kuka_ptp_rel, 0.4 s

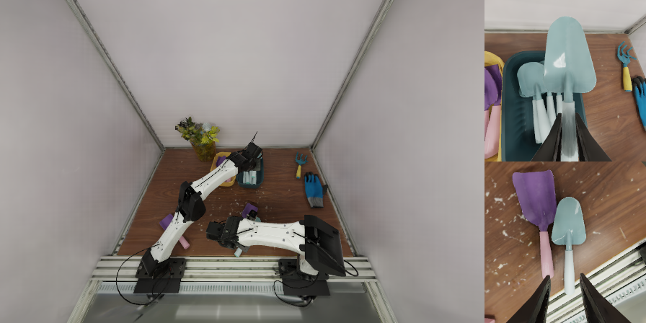R joints 75 96 67 -66 16 110, 112 -52 81, 24 -15 -96, -56 -83 -1, 45. L joints -45 146 144 -49 -11 -34, 479 -117 136, 57 -30 -77, -19 -95 23, 19. Camera -49 -60 800, 64 2 -77, 1 -100 -2

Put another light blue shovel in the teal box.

R: PTP_REL {A1 0.07, A2 0.07, A3 0.11, A4 -0.11, A5 0.21, A6 0.11}
R: GRIP(46.1)
L: PTP_REL {A1 -0.03, A2 -0.01, A3 -0.10, A4 0.05, A5 0.01, A6 -0.03}
L: GRIP(0.0)
